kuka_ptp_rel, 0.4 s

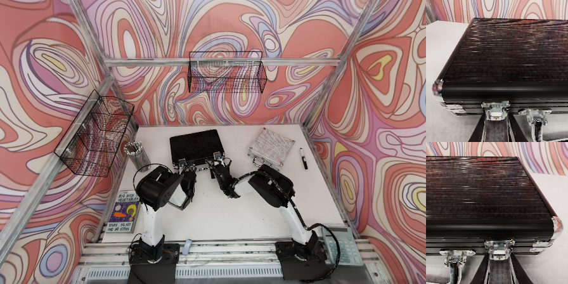R joints 47 132 66 41 33 13, 435 37 25, 91 19 -36, 22 -98 3, 24. L joints -27 115 28 62 -37 -16, 395 215 25, 91 21 -35, 22 -98 0, 24. Camera -125 62 892, 64 -1 -77, -2 -100 0

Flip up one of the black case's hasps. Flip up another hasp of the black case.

R: PTP_REL {A1 -0.05, A2 0.00, A3 0.00, A4 -0.01, A5 -0.06, A6 0.00}
R: GRIP(16.0)
L: PTP_REL {A1 -0.02, A2 0.02, A3 -0.10, A4 0.06, A5 0.38, A6 0.05}
L: GRIP(16.3)
